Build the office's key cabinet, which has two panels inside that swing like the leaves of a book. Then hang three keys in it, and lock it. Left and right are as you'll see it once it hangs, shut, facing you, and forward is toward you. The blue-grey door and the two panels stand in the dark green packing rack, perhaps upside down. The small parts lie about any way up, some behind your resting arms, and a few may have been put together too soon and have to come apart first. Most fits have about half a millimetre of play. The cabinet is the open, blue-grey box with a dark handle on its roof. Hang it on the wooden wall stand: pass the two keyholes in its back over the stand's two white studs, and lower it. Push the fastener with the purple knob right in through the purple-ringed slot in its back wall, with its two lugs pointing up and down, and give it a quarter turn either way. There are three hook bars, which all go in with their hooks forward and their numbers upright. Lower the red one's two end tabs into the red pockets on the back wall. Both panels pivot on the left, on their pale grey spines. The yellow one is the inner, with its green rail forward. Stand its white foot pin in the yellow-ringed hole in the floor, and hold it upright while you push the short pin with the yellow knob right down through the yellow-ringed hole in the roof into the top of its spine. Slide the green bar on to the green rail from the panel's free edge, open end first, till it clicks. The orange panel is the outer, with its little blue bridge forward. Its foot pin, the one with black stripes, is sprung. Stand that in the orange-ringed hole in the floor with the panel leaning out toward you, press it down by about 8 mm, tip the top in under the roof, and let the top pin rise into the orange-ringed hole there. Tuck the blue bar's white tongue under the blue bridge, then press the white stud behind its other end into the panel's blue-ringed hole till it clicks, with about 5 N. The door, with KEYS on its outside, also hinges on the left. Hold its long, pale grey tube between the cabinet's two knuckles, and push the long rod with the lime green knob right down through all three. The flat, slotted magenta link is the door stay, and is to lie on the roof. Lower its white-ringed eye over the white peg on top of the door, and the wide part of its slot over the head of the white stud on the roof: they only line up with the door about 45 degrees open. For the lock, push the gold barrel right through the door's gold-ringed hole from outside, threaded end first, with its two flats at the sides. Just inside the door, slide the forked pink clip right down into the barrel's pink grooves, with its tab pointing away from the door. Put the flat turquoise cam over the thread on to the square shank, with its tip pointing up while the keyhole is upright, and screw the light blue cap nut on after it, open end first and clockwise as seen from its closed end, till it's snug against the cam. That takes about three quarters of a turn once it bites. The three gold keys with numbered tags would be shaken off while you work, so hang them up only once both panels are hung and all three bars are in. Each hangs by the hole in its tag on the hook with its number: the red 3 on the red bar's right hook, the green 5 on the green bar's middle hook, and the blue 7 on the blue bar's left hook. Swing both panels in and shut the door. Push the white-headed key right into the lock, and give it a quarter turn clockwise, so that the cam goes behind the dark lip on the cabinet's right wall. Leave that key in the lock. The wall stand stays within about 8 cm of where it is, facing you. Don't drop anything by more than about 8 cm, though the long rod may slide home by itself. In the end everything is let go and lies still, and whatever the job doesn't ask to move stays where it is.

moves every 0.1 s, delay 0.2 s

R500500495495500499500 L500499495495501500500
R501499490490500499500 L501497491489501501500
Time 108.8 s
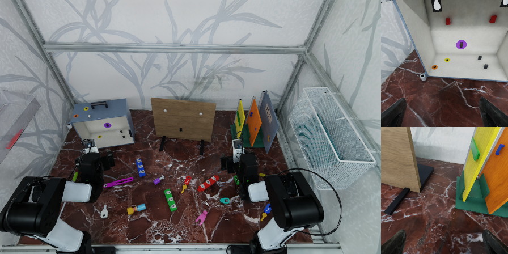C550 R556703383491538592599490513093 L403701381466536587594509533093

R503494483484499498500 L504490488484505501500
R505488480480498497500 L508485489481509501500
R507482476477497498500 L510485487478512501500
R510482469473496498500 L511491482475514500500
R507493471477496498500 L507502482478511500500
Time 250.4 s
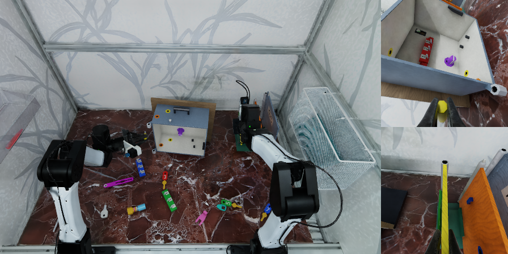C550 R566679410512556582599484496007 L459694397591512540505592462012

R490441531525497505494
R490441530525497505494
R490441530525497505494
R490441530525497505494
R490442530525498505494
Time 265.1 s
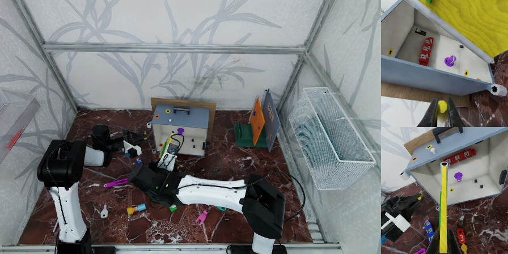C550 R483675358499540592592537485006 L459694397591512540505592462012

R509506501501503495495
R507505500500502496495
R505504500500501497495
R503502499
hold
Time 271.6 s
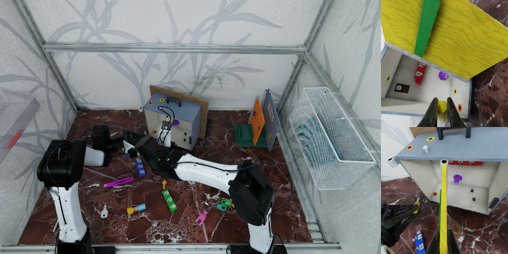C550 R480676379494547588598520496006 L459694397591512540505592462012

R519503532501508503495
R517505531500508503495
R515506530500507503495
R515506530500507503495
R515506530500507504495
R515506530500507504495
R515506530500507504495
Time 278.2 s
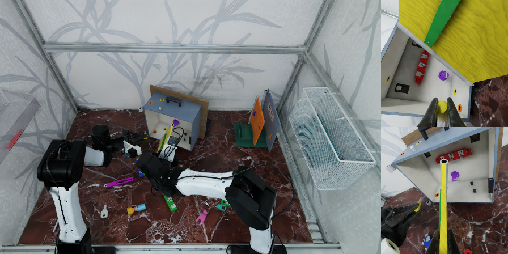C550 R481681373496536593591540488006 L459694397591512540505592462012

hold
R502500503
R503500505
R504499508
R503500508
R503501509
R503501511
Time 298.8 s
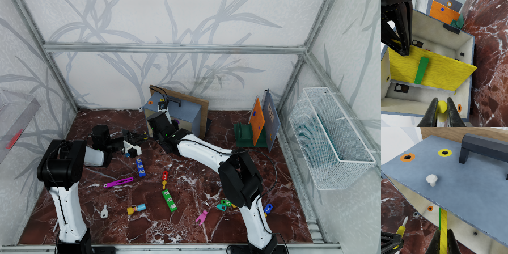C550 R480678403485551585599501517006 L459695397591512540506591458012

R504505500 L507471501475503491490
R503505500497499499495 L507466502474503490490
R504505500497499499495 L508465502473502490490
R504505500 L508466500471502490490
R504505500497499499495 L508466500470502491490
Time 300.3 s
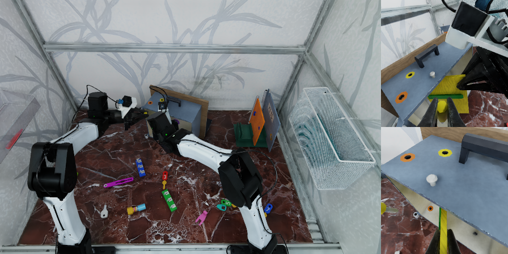C550 R480678403485551585599501517006 L463660406593518531528516405012

R504505500 L511470530482484500490
R504505500 L513481536485483501490
R504505500 L509500530487487502490
R504505500 L511511533488487502490
R504505500 L512512534491488502490
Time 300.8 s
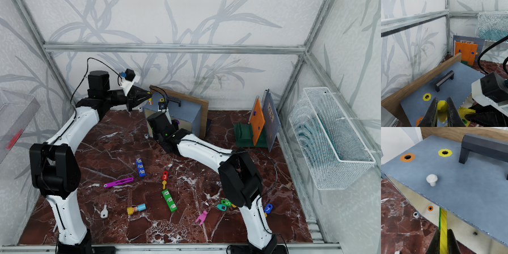C550 R480678403485551585599501517006 L468643415588522542542502409012

R504505500 L515505537495488502490
R504505500 L514501531498490502490
R504505500 L514502525500493501490
R504505500 L513504520502495501490
R504505500 L512506518503497500490
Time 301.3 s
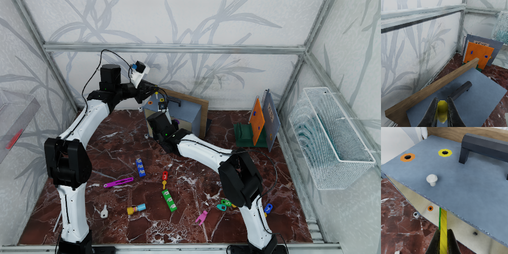C550 R480678403485551585599501517006 L474644426583526550552498415012

R504505500 L510506515503498500490
R504505500 L507505511503498500490
R504505500 L504504508503498500490
R504505500 L503504507
R504505500 L503508506501499500490
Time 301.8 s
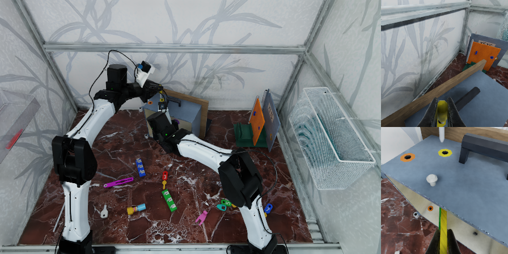C550 R480678403485551585599501517006 L476647429582527551554498416012

R504505500 L503513504
R504505500 L503513504
R504505500 L503512504
R504505500 L503506504
R504505500 L503504504
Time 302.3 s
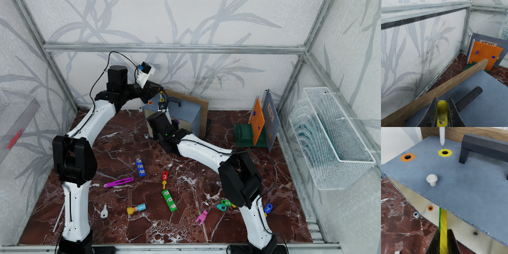C550 R480678403485551585599501517006 L476649429581527551554498416012

R504505500 L503505504
R504505500 L502505503
R504505500 L502506503
R504505500 L501506502
R504505500 L500505502
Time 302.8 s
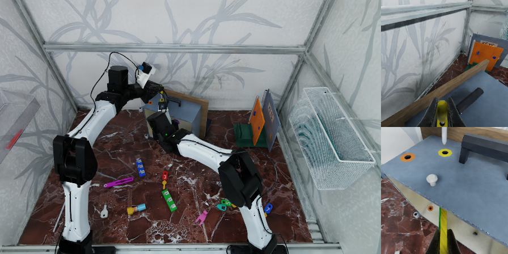C550 R480678403485551585599501517006 L477648429581526552554499416012

R504505500 L500504501
R504505500
R504505500
R504505500
R504505500
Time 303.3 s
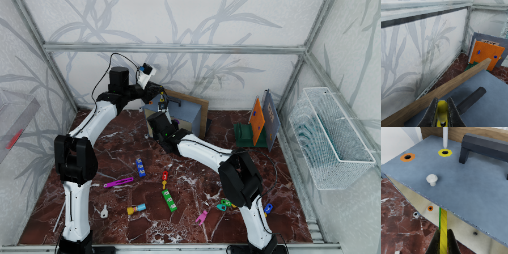C550 R480678403485551585599501517006 L477650430581526552555499416012

R504505500 L500502500
R504505500 L500504499
R504505500 L498507500
R504505500 L496506500
R504505500 L496502501
R504505500 L497501500
R504505500 L499502500
R504505500 L499504499
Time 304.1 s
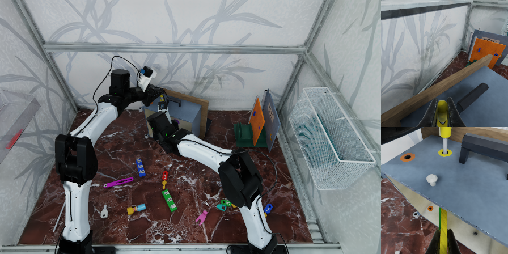C550 R480678403485551585599501517006 L477653430581527552554498416012

R504505500 L499505499
R504505500 L499505500
R504505500 L500500500500500500490
R503505500 L500500500500500500490
R503505500
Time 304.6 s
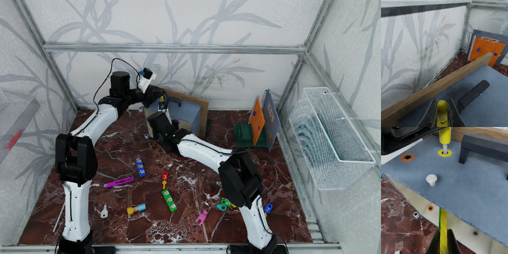C550 R480678403485551585599501517006 L477655430582526551553498415012

R503505500
R503503501
R504501503497500501495
R504502503
R503502502
R503502502
R503502502
R503502502
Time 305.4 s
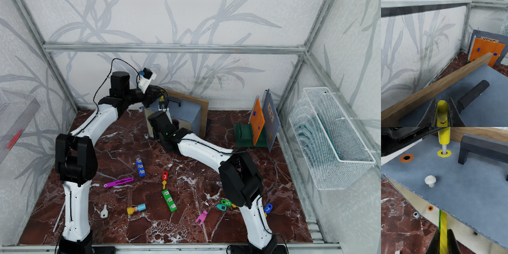C550 R480678403485552584599501517006 L477655430582526551553498415012

R503502502
R503502502
R503502502
R503502502 L499503500
R503502502 L499506500498499501490
R503502502 L499509500
R503502502 L499511500497499501490
R503502502 L498513500497499501490
R503502502 L498513500497499501490
R503502502 L499513500497499501490
R503502502 L499515499497499500490
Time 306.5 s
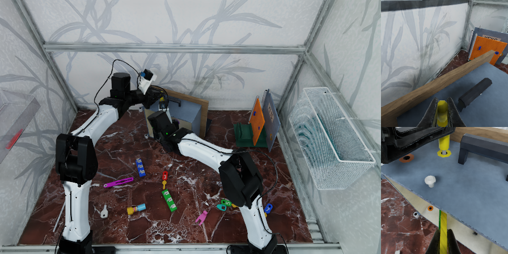C550 R480678403485552584599501517006 L477657430581527552554497416012

R503502502 L499516499497499501490
R503502502 L499518499496499501490
R503502502 L498519500496499501490
R503502502 L498517500496499501490
R503502502 L500500500500500500490
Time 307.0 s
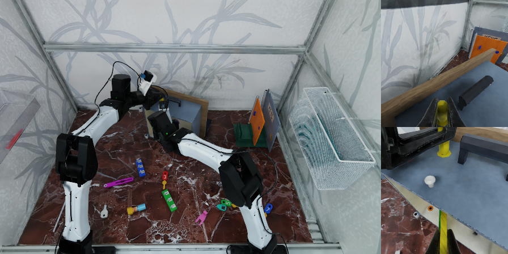C550 R480678403485552584599501517006 L477659430582527551554497416012

R503502502
R503502502
R503502502
R503502502 L501505499498500501490
R502502502 L501509499
R503502502 L502512498497500501490
R503502502 L501512499496499501490
R503502502 L500515499496499501490
R503502502 L500518499495499502490
R503502502 L500521499494499502490
R502502502 L500523499493499502490
R502502502 L499523499493499502490
R503502502 L499523499493499502490
R503502502 L500523499493499502490
R502502501 L500523499493499502490
R502502501 L499523499493499502490
R502502501 L499523499493499502490
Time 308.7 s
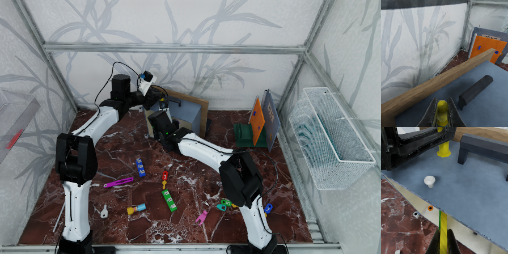C550 R480677404484553584598502517006 L477659430582526551554497416012

R502502501 L499522499493499502490
R501502501 L500522498493499502490
R501502501 L500522498493499502490
R501502501 L498516499495499502490
R501502501 L497511500497499501490
R501502501 L497505501498499500490
R501502501 L497499501500499500490
R501502501 L498500500
R501502501
R501502501
R501502501
R501502501
R501502501
R501502501
R501502501
R501502501 L498500500500500500514
R501502501 L498500500500500500512
R501502501 L499500500500500500510
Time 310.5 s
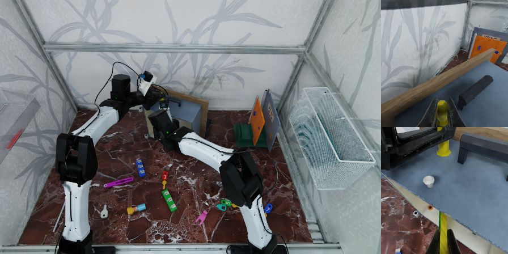C550 R480678404484553583598502518006 L477659430582526551554497416013

R501502501 L501494499
R501502501 L502489499503502499500
R501502501 L502489499503502499500
R501502501 L502489499503502499500
R501502501 L502489499503502499500
R501502501 L502489499503502499500
R501502501 L502490499503502499500
L501491499503501499500
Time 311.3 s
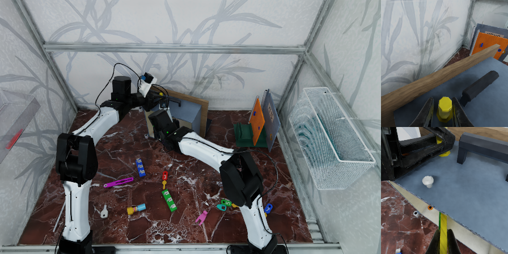C550 R480678404484554583598502518006 L476661430581528552555496417024

R501502501 L501494500
R501502501 L500495500
R501502501 L500496500
R501502501 L500497500
R501502501 L500498500
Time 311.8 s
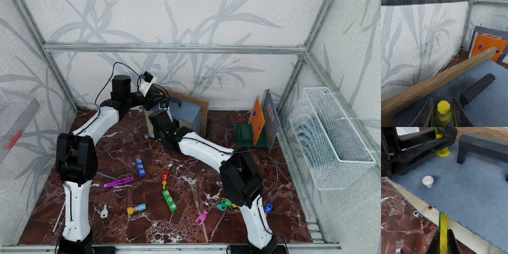C550 R480678404484554583598502518006 L477660430581527551554497416024

R501502501
R501502501
R501502501
R501502501
R501502501 L496498496
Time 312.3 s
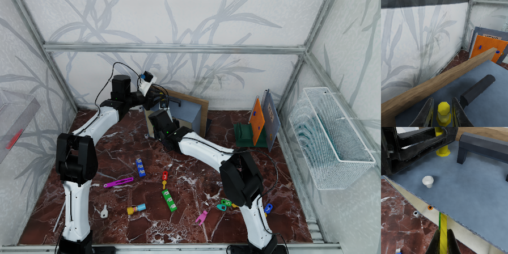C550 R480678404484554583598502518006 L477659430582526552554497416024

R501502501 L492496492500501500500
R501502501 L482497486499500501500
R501502501 L472495481499499502500
R501502501 L461495479498495505500
R501502501 L457495478498492508500
R501502501 L461500479497491509500
R501502501 L469506484496492509500
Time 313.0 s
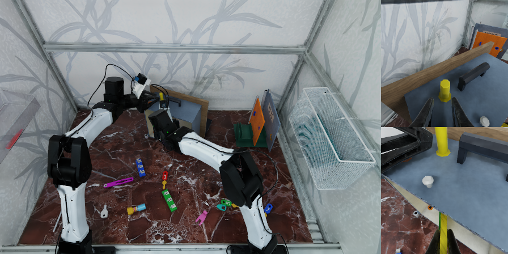C550 R480678404484554583598502518006 L467658425579529554557498418024

R501502501 L474512486495492509500
R501502501 L477516487494492509500
R501502501 L478517487494492509500
R501502501 L480511488495493508500
R501502501 L481508490496494507500
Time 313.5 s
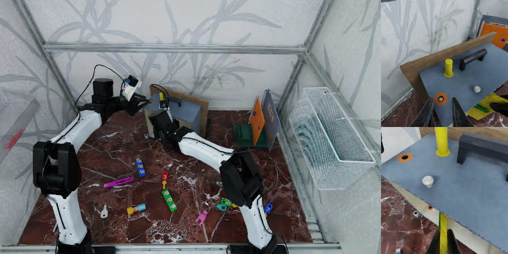C550 R480678404484554583598502518006 L459659420572537558562502422024

R501502501 L483508491496494506500
R501502501 L483509491496494506500
R501502501 L484510490496494505500
R501502501 L484509490496494505500
R501502501 L486507492496495504500
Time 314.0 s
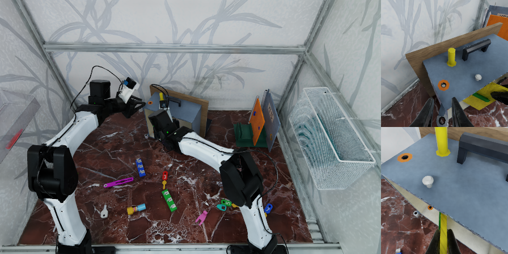C550 R480678404484554583598502518006 L456660418568542561565505424024

R501502501 L489505494497496503500
R501502501 L491505495497497503500
L491505495497497502500
R501502501 L492505495498497502500
R501502501 L492504496498497502500
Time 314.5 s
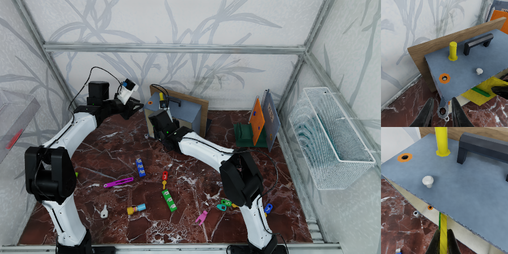C550 R480678404484554583598502518006 L454661417566544561566505425024

R501502501 L493503496498498502500
R501502501 L496502498
R501502501 L498502499
R501502501
R501502501
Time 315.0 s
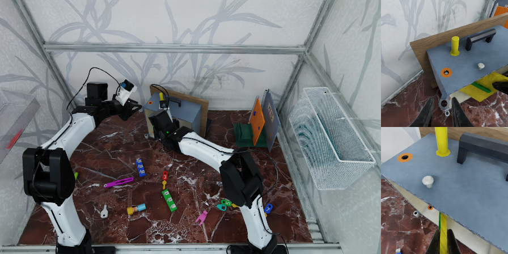C550 R480678404484554583598502518006 L452662416563546562568505427024

R501502501
R501502501 L492507490498498505523
R501502501 L484516481495495510523
R501502501 L482517479495495511511
R501502501 L484522476494496513500
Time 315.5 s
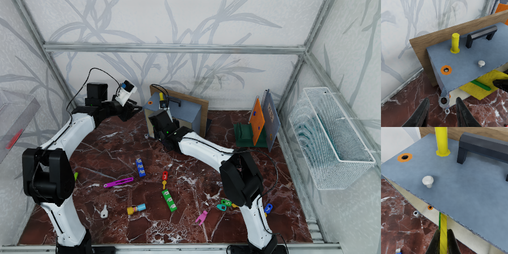C550 R480678404484554583598502518006 L450664414561550562569506428046

R501502501 L488530475492497515500
R501502501 L491533475491498514500
R501502501 L493536473490499515500
R501502501 L494537472490501516500
R501502501 L497533473491502515500
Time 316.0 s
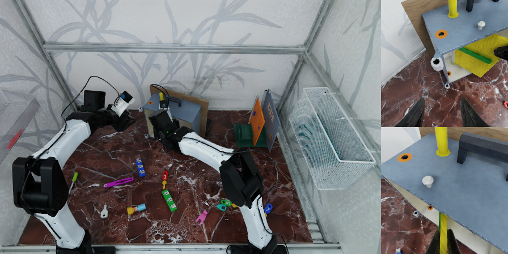C550 R480678404484554583598502518006 L444672404548564560571512431046

R501502501 L497534472490503516500
R501502501 L497535470490504516500
R501502501 L497531473491504514500
R501502501 L498533470490505515500
R501502501 L498533469490506517500
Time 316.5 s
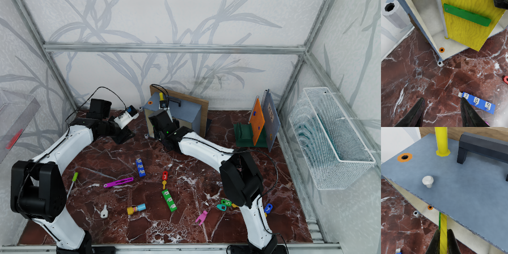C550 R480678404484554583598502518006 L443684393536578551566517427046

R501502501 L499528473492506514500
R501502501 L499529471491508515500
R501502501 L499529468491510516500
L500523475492508513500
R501502501 L503523472492510514500
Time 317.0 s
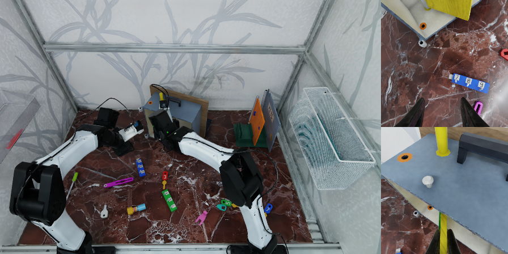C550 R480678404484554583598502518006 L442695384525588540556521420046

R501502501 L503523471492512515500
R501502501 L504527465491515517500
R501502501 L506528463490517517500
R501502501 L506525464490519517500
R501502501 L506522466491519516500
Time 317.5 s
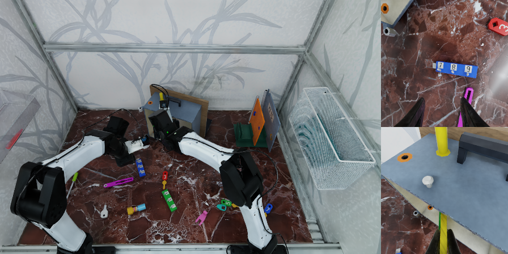C550 R480678404484554583598502518006 L445703373514595529538522410046

R501502501 L506521467491520516500
R501502501 L505521466491520516500
R501502501 L505520467491520516500
R501502501 L505521467490520516500
R501502501 L505520468490521516500
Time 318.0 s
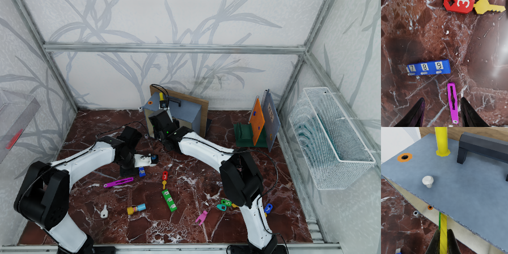C550 R480678404484554583598502518006 L449709362503598521510521403046

R501502501 L504521468490521516500
R501502501 L504522468489522516500
R501502501 L504521469489522517500
R501502501 L506518471490522516500
R501502501 L508516473491522516500
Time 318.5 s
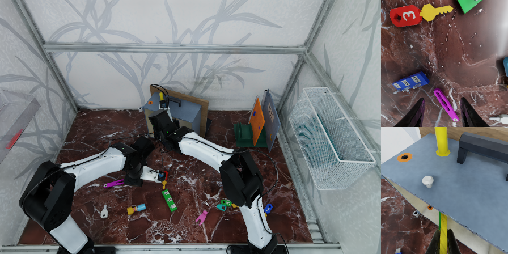C550 R480678404484554583598502518006 L455712353494598517480515403046

R501502501 L510512475492523514500
R501502501 L512509478493523514500
L516504481494524512500
R501502501 L521501484495524512500
R501502501 L525498485496524510500
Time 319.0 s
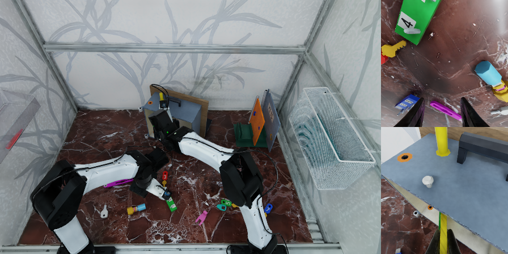C550 R480678404484554583598502518006 L462715344486598516450507414046

R501502501 L527498484496524510500
R501502501 L528497483497525509500
R501502501 L529498483497524509500
R501502501 L518500487497517508500
R501502501 L515501489497513507500
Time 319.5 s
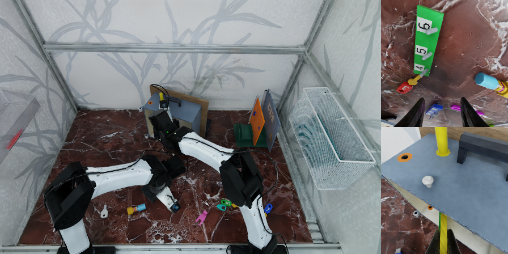C550 R480678404484554583598502518006 L476712339487597521425505434046

R501502501 L513502489497511506500
R501502501 L514502489498510506500
R501502501 L514503489498510505500
R501502501 L511504490498508505500
R501502501 L505505493497505505500
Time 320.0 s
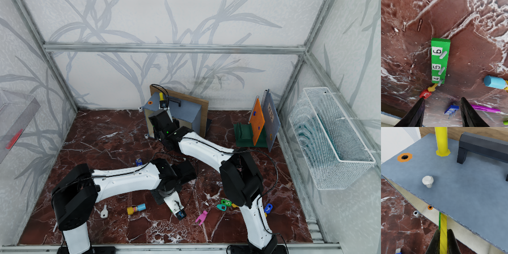C550 R480678404484554583598502518006 L484710336491597524416505447046

R501502501 L503509495497503505500
R501502501 L501512495497503505500
R501502501 L502515495498503505500
R501502501 L503516496498503504500
R501502501 L504518496498503504500
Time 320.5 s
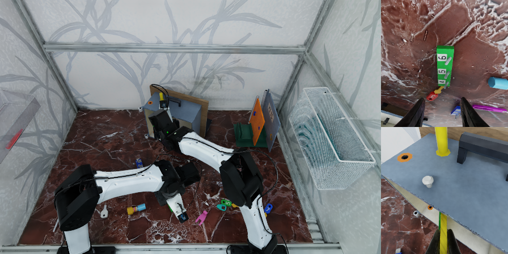C550 R480678404484554583598502518006 L486710335492597525413505450046

L501517496498502505500
R501502501 L499515495498501505500
L497513494497501505500
R501502501 L496512494497501505500
R501502501 L495512494497501506500
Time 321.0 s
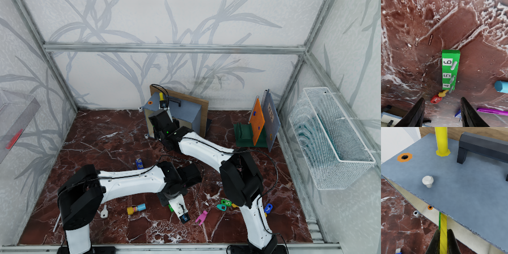C550 R480678404484554583598502518006 L488711336494596526413507452046

L495512494497500506500
R501502501 L495511494497500505500
R501502501 L496506496498500504500
R501502501 L497501498
R501502501 L498500499
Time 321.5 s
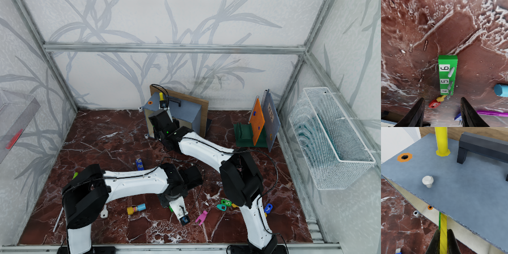C550 R480678404484554583598502518006 L488714335490597524412503453046

R501502501
R501502501
hold
L502498501
L502498501
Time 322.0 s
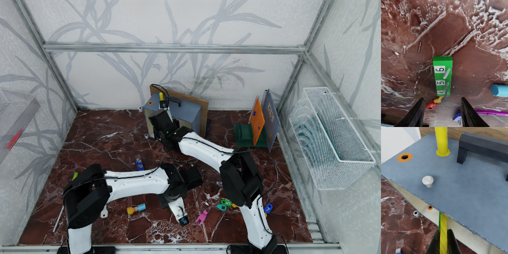C550 R480678404484554583598502518006 L487715334488597523412500453046

R501502501 L502498501
R501502501 L502499501
R501502501
R501502501
R501502501
R501502501
R501502501 L498507502
R500502501 L496513504501499500500
L495519505
R501502501 L494522504
R501502501 L493522504
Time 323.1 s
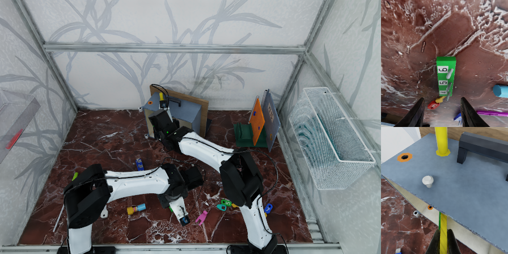C550 R480678404484554583598502518006 L488716335489596524412502452046

R501502501 L494516504
R501502501 L495514505
L495513504
R501502501 L494514504
L492515503
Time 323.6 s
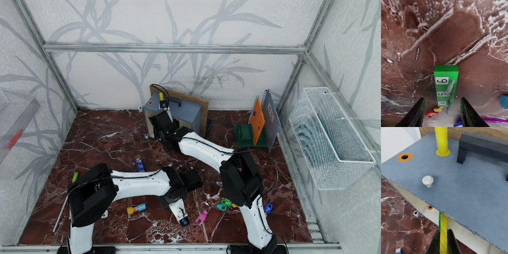C550 R480678404484554583598502518006 L487721336489596524413502452046

L493514503
L493511502
R501502501 L494508501
R501502501 L494507501
L493506501
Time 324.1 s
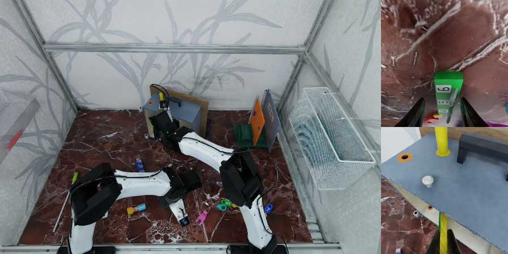C550 R480678404484554583598502518006 L487724336489596524413503451046

R501502501 L493506500
R501502501 L493506500
R501502501 L494504500
R501502501 L497502500
R501502501
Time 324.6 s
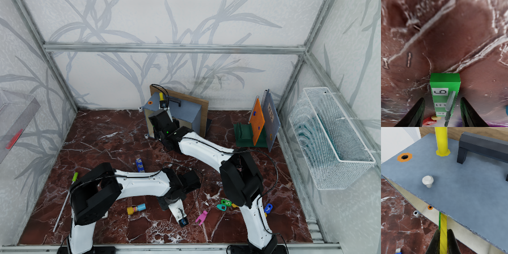C550 R480678404484554583598502518006 L486725336488596524412502452046

hold
R501502501
R501502501 L500500500500500500460
R501502501 L500500500500500500460
R501502501 L500500500500500500476
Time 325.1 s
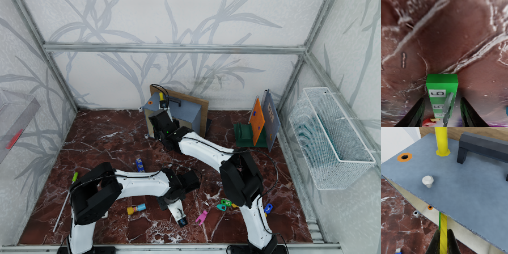C550 R480678404484554583598502518006 L486725337488596524412501452025

R501502501 L500500500500500500476
R501502501 L500500500500500500476
R501502501
R501502501
hold
hold
R501502501
R501502501
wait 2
R501502501 L497492498500500501490
R501502501 L493485496499500502490
R501502501 L506479502500500495490
R501502501 L520473509503499487490
L530472516504498478490
L535473520505497472490
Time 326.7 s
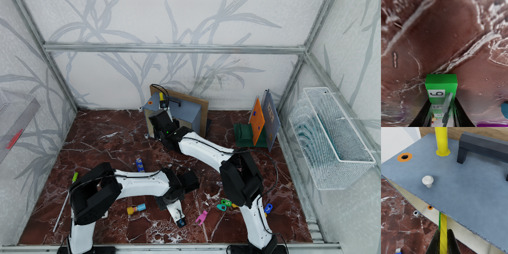C550 R480678404484554583598502518006 L484724336487596524412500452025

L534477520504497469490
L530483518503497469490
R501502501 L529485516502498469490
L530484518503499468490
R500502501 L531480520504500466490
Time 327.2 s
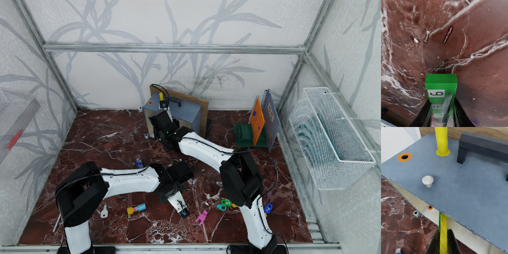C550 R480678404484554583598502518006 L490721343512595527419525447025

R501502501 L530477521504500465490
R501502501 L529474522505501465490
R501502501 L527471523506502464490
R501502501 L524470523507503465490
R501502501 L521469523507503465490
